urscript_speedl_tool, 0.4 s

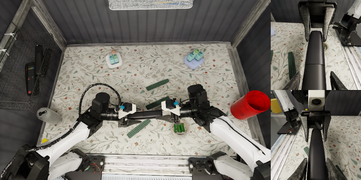R 57 687 206, -96 29 -1, -1 1 100, 32. L -32 711 204, 95 32 2, 3 -1 -100, 49. Camera 868, -6 90 43, 100 6 0

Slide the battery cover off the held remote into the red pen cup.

speedl(in_tool([0.000, 0.000, 0.000, 0.00, 0.00, 0.00]), a=5) # right
rq_move(255) # right
speedl(in_tool([0.001, 0.000, 0.002, 0.01, 0.00, 0.00]), a=5) # left
rq_move(116) # left
